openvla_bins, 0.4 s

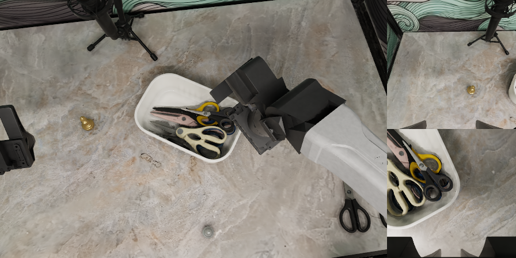R 151 18 644, -1 0 100, 78 -63 1, 29. L -320 27 541, -11 -47 87, 99 -12 6, 74. Camera 735, 0 -33 -94

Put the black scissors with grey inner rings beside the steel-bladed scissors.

96 103 141 117 112 84 100 128 128 128 128 128 128 255
